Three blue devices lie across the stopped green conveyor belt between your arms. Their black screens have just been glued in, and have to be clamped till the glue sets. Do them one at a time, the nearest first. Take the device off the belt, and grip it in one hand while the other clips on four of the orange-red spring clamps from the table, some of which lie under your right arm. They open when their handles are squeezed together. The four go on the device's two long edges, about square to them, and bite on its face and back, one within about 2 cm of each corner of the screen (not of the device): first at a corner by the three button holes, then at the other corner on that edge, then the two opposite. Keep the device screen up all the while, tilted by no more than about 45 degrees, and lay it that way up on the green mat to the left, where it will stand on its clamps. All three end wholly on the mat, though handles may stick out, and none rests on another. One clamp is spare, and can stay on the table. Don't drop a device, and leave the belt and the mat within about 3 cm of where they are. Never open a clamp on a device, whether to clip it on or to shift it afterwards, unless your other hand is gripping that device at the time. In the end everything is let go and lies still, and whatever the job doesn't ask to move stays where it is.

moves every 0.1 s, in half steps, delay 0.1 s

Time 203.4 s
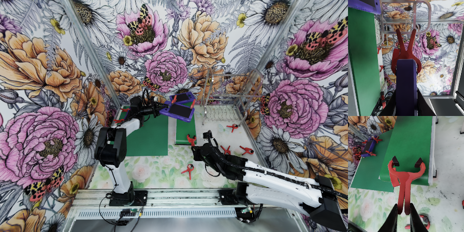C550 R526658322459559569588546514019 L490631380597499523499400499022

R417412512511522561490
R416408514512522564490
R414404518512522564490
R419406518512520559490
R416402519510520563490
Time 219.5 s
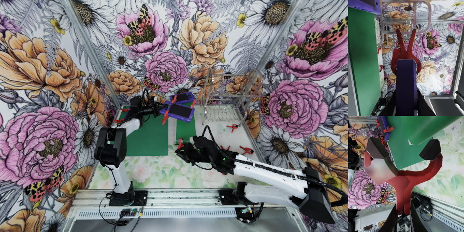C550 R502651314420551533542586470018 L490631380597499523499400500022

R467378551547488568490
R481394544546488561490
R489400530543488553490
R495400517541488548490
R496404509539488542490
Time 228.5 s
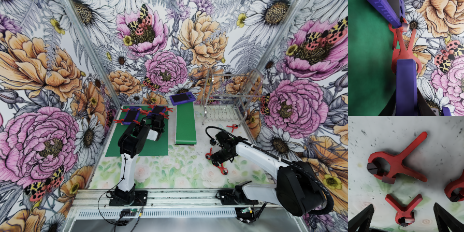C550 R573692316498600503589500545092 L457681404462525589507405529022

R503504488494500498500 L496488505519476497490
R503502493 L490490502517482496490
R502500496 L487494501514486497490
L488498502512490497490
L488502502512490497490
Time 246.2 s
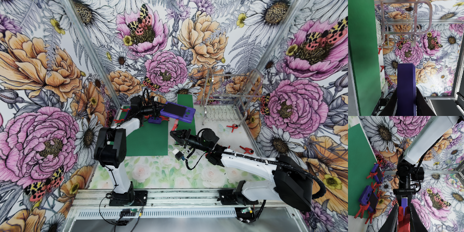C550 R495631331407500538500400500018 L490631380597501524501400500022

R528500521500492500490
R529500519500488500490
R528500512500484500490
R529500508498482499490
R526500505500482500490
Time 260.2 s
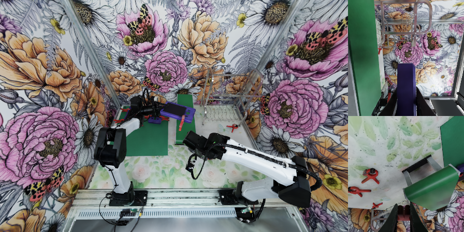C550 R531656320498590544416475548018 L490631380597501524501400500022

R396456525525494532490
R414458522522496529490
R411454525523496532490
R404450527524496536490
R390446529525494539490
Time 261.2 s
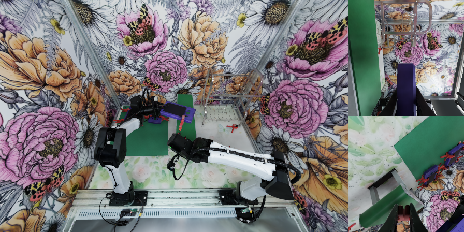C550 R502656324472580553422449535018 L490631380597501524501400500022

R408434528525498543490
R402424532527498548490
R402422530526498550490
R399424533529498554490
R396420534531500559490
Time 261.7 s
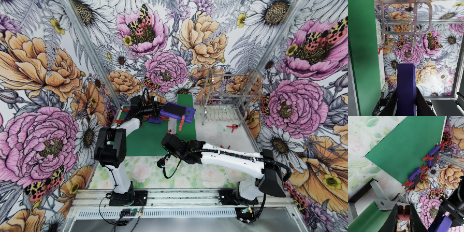C550 R488654328457569559432433529018 L490631380597501524501400500022

R401414538534500564490
R410410538533502566490
R425402538534504569490
R438392539534506573490
R456386538533508575490
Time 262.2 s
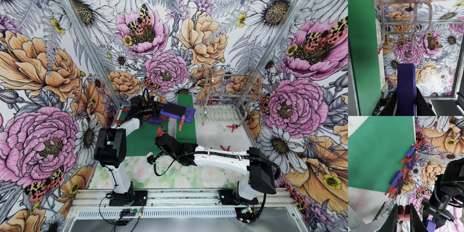C550 R473650333440547565453414519018 L490631380597501524501400500022

R468382539533510575490
R483378534533510577490
R499372534532512579490
R509386534527510564490
R513398531520510550490
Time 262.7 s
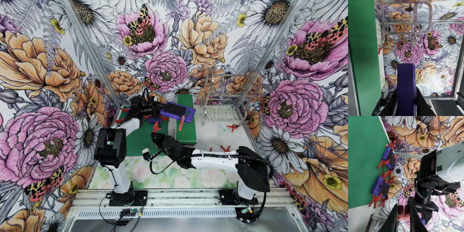C550 R468643337431518570481402507018 L490631380597501524501400500022

R512412529515508537490
R511426524512504529490
R508436517509504525490
R506442511508504523490
R502444505508502521490
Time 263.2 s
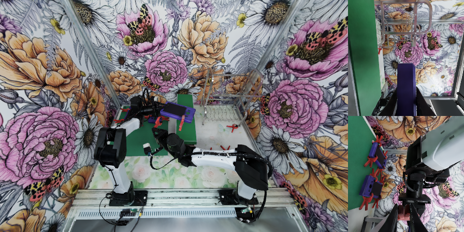C550 R470638341432508573491400503018 L490631380597501524501400500022

R503446503507502520490
R503446503507502520490
R502446505507504520490
R502450505507504518490
R503456503506502516490
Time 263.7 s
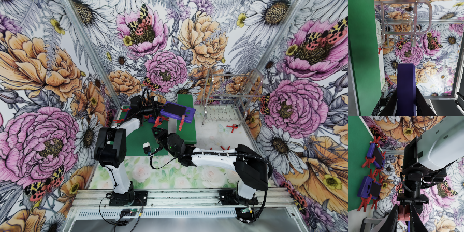C550 R470636341431506572494400502018 L490631380597501524501400500022

R503464503503502512490
R503472503503502508490
R503480503502502505490
R501484503
R502490501
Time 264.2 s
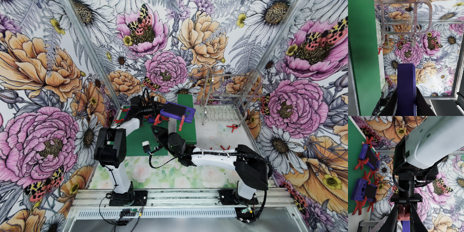C550 R470632342431500573499400500018 L490631380597501524501400500022

R502494501
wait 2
R506498507
R506500516
R511500524
R511500524
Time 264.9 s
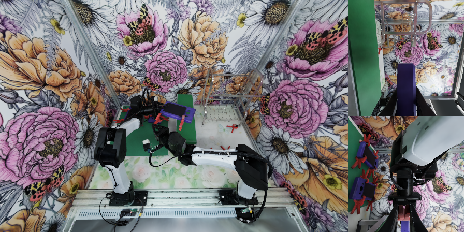C550 R471632344433500574500400500018 L490631380597501524501400500022

R505500513
R502500510500494500490
R499500506500492500490
R501502509500492500490
R500500504500494500490
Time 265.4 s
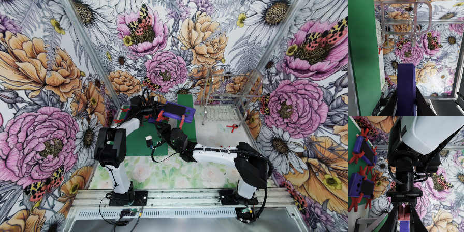C550 R474632349434500575500400500018 L490631380597501524501400500022

R498502504500494500490
R498500504500494500490
R501502507500494500490
R500502504
R497502501
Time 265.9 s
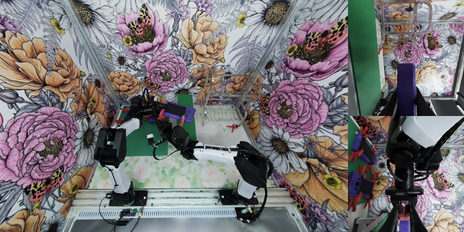C550 R475632351433500575500400500018 L490631380597501524501400500022

R494502498
R495502496
R495502496
R495502496
R495502496
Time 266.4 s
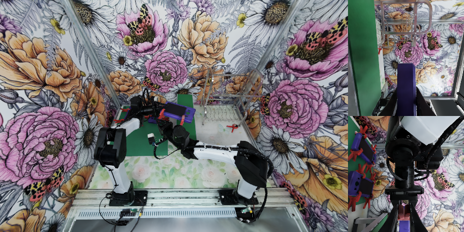C550 R475632352433500574500400500018 L490631380597501524501400500022

R495502496
R495502496
R497502497
hold
hold
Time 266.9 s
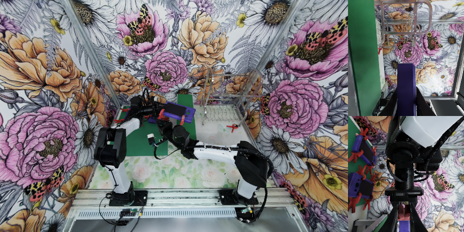C550 R475631352432500573500400500018 L490631380597501524501400500022

R500502500500500500540
R502502501500500500540
R502502501501500498535
R501506503499500497507
R501506503
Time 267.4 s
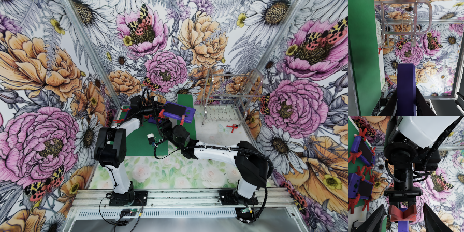C550 R475631351431498573501400499061 L490631380597501524501400500022

R501506503
R492506479
R483506454
R480518439485492500500
R481530431471484503500
R492542436457482504500
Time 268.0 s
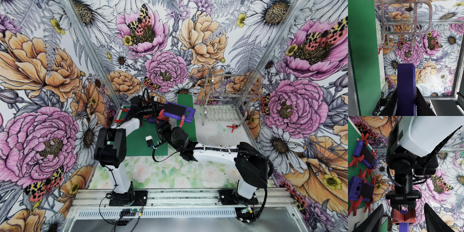C550 R473631348430499572502400500062 L490631380597501524501400500022

R497550440450480505500
R499562436446478503531
R497572431443476502531
R504580430442476499516
R508580430440478498500
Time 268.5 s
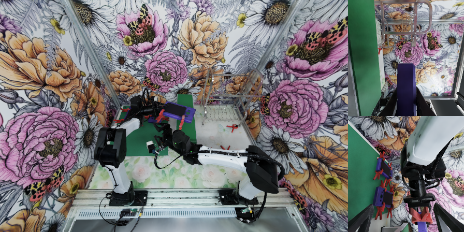C550 R472635339423511563507404525092 L490631380597501524501400500022

R517578433440480498500
R521576435440480498500
R530576439440480498500
R539574443438482498500
R552568450437486499500
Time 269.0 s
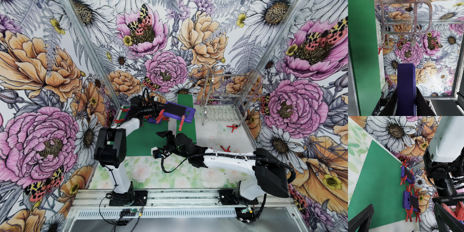C550 R475646328416528546504417556092 L490631380597501524501400500022

R560562456437488499500
R569554460437490499500
R575548460437490499500
R583536463437494499500
R588530466437496499500
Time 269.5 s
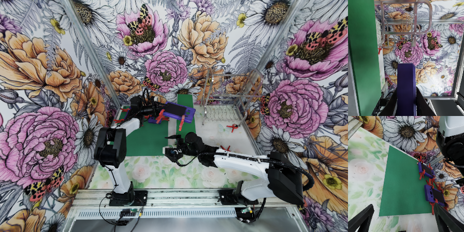C550 R489654323413539530503444583092 L490631380597501524501400500022

R566526467451496499500
R568524468453498498500
R572526468452502495500
R572524470455502494500
R577518476455506494500 L492498473500496500490
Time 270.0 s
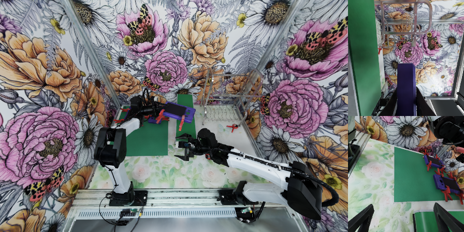C550 R503652322412541523509467594092 L490631380597501524501400500022

R579520473453508493500 L480498444500492500490
R577526472452508490500 L476494429500488500490
R578528470453512489500 L471472420509486499490
R577530472451512488500 L471460420515484500490
R572530474455512488500 L471468425513484499490
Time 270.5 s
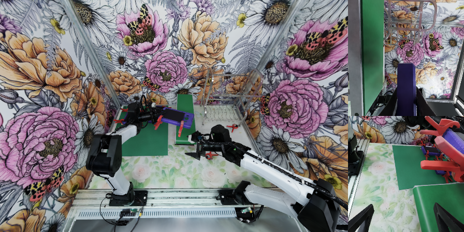C550 R518649322414545523519486597092 L487634369596503528501400506022

R567526474455514488500 L471478425512484498490
R562520476457516488500 L471486425512482498490
R557514479461514490500 L473490430509482499490
R563520483458518487500 L481484457509488499490
R569526486452522484500 L489482485509492499490
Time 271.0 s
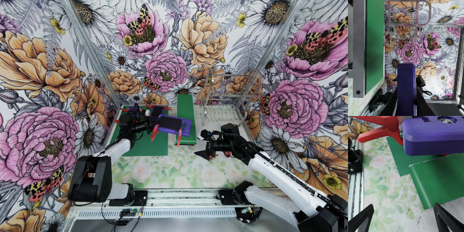C550 R532650322420554526533504594092 L482633353593501537500400502022

R571534491450524481500 L494490499504494500490
R570542493448526480500 L495496502
R568552498446526479500 L496496500
R571558502447526477500 L496496500
R573558507448526474500 L496496498
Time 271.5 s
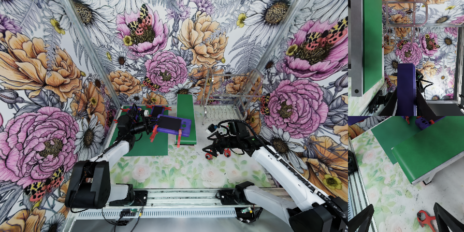C550 R545653326429566527550519584092 L481631352592500538500400500022

R572556509451526473500 L499496497
R573554512452524471500 L499494497
R576554510453524472500 L501496498
R577554509452524469500
R577554507452524469500
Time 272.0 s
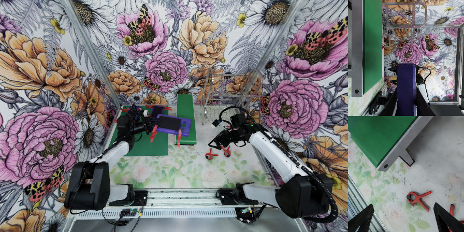C550 R559661334445581521570530565092 L481631352592500540500400500022

R577552502452526469500
R578550500452528469500
R576548495451528468500
R572546494451528468500
R569548490448528469500
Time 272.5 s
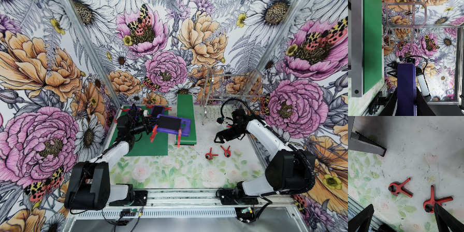C550 R575669342466593510587527542092 L481631352592500540500400500022

R567548485448530469500
R562550481448530469500
R558552477448530469500
R550556474446530468500
R546556474448530469500
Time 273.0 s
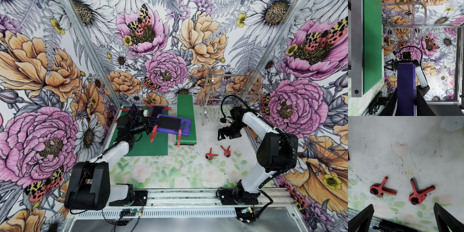C550 R587678347483598494597517519092 L481631352592500540500400499022

R533542468456522477500
R528536464459520478500
R525530463462516482500
R521532466464516483500
R518532462463512484500
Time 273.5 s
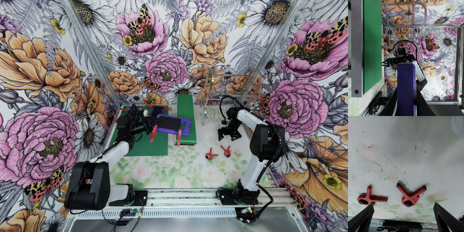C550 R592686348494598481600506502092 L481631352592500540500400499022

R515522461468508489500
R510516461473504493500
R506516461476502494500
R504520460477500497500
R503526462477500497500
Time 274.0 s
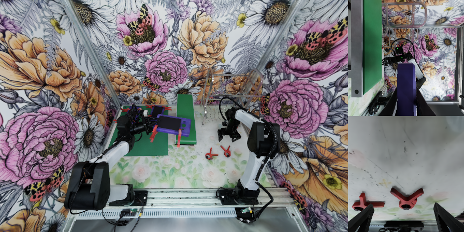C550 R594689349498597476600501497092 L481631352592500540500400499022

R501530461477498497500
R502528460477498499500
R501522457477498499500
R501518457477498499500
R501516457477498499500
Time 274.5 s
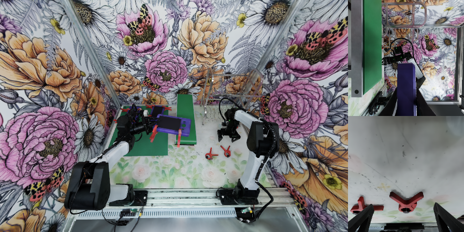C550 R594691349498597476600501496092 L481631352592500540500400499022

R500516454477498499500
R500516454477498499500
R500512459478498500500
R500504470485498500500
R500498480491498501500
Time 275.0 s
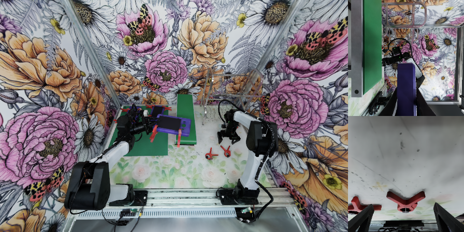C550 R594693346499595469600500497092 L481631352592500540500400499022

R500496489
R500498496
hold
hold
hold
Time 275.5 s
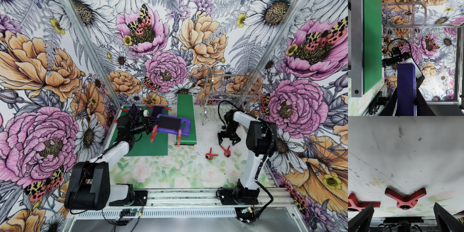C550 R594693343499594466600500497092 L481631352592500540500400499022

R502516501500502500500
R505532498
R504542500
R504544506
R503534512505502498500
R504524517507502499500
R503516514507502499500
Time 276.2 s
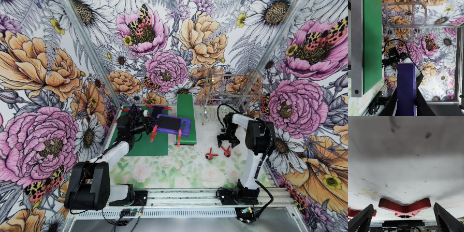C550 R595698341499593464600500496092 L481631352592500540500400499022

R503512512
R502510510
R502506510
R502506510
R502506510
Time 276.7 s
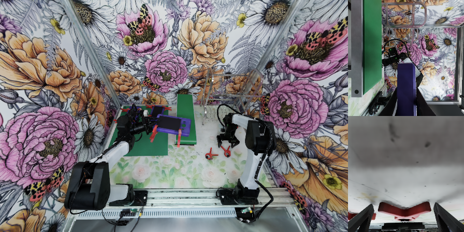C550 R595699342499594465600500496092 L481631352592500540500400499022

R501506507503502499460
R502504505502502501460
R502502505502502501460
R500502504502500501460
R498502504502500501460
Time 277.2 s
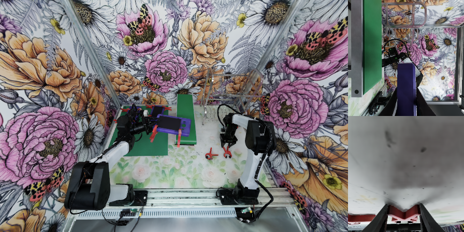C550 R595700343499594466600500496037 L481631352592500540500400499022

R497502503502500501473
R497502503502500501483
R498502504502500501483
R498502504500500500483
R498482504
R497462503
R484430513511510509490
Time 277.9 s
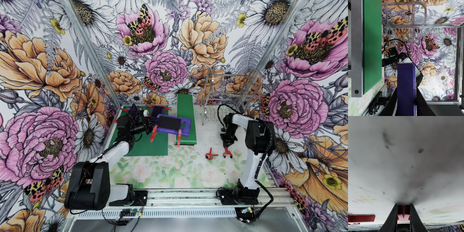C550 R595700343499594466600499496018 L481631352592500540500400499022

R469402517521520518490
R451376523529528523490
R442358530536532528490
R429354539537534531490
R418360539534534532490
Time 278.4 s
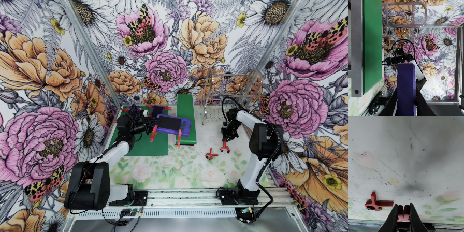C550 R590686349487598482598511485018 L481631352592500540500400499022

R408364543533532534490
R396364545533530534490
R391360547535528536490
R392358550535528536490
R389360551536528537490
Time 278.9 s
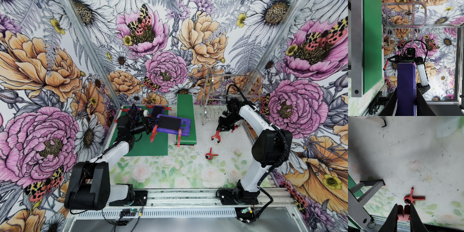C550 R574666359469595506591531471018 L481631352592500540500400499022

R384362553539528536490
R390380549535524535490
R398392546533522534490
R410402544534520532490
R435414535528516525490
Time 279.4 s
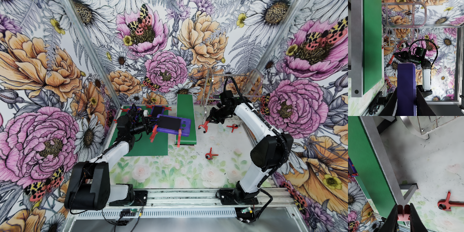C550 R554652368456586525579550465018 L481631352592500540500400499022

R430420531530510526490
R422428530530508528490
R408432533531506530490
R424436524528504527490
R424438526527500529490
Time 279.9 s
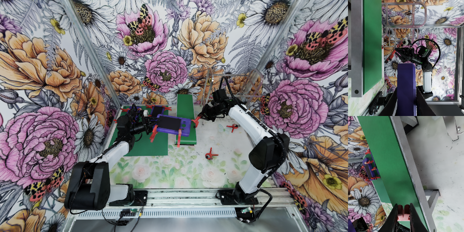C550 R540648373449578536571562466018 L481631352592500540500400499022

R422444530526498531490
R406448532526496535490
R420454525522494529490
R418462530520490535490
R417466537519486538490
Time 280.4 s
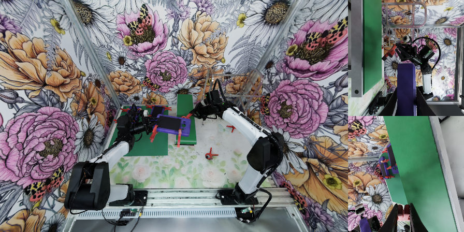C550 R526645377438566542561574472018 L481631352592500540500400499022

R421466534519484538490
R412458534519478543490
R409446535519474547490
R412432539521468552490
R416418540524466556490
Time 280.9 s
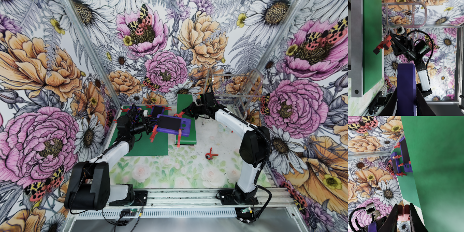C550 R515648384425554538548584477018 L481631352592500540500400499022

R421400532526462557490
R429390524528462557490
R433390510527458555490
R438396498526458552490
R456410492522466540490
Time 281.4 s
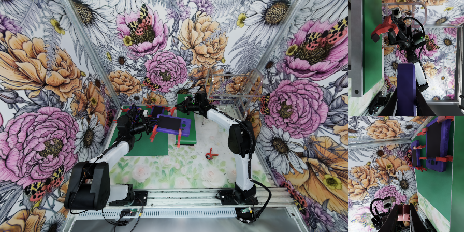C550 R500644392406525523522597487018 L481631352592500540500400499022

R461418479523468534490
R463422474522470529490
R462426471523472527490
R464434472520474524490
R472442475518480519490
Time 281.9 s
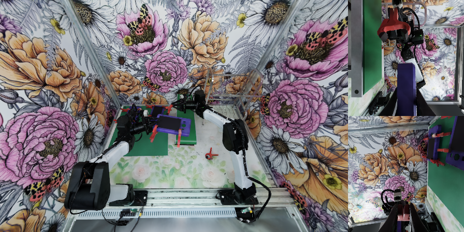C550 R494639391401508509507599492018 L481631352592500540500400499022

R478446475518484514490
R480448474517488511490
R480448474518488510490
R479452474516488509490
R482456477517490507490
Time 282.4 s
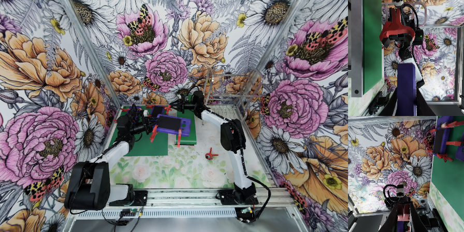C550 R492637388400503502503600493018 L481631352592500540500400499022

R485458483515492506490
R488460486515494506490
R491460490515496506490
R491464490515496506490
R491464492515498506490
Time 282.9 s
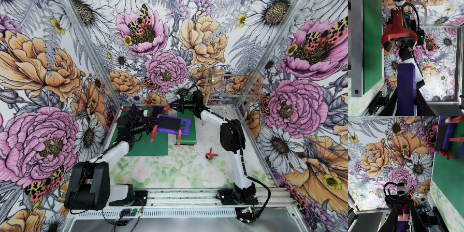C550 R491636387400503499503600494018 L481631352592500540500400499022

R491466492513498505490
R494474493511498505490
R498482495507500503490
R503490499
R502494501
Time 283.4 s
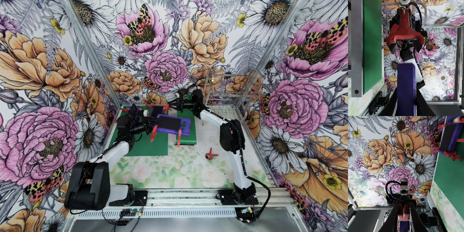C550 R489633386400500498500600500018 L481631352592500540500400499022

R502496501
R503496499
R503496499
R503496499
hold
R503498499
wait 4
R503496499
R503494499
R503494499
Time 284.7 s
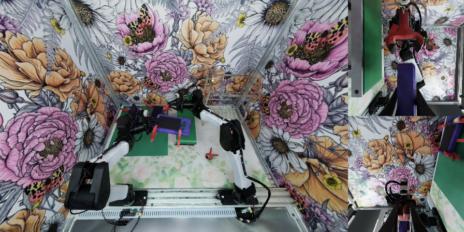C550 R489633386400500498500600499018 L481631352592500540500400499022

R503494499
R502494501
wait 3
R491500490498496499490
R484500480498492499490
R479500472498488499490
R474500465498486499490
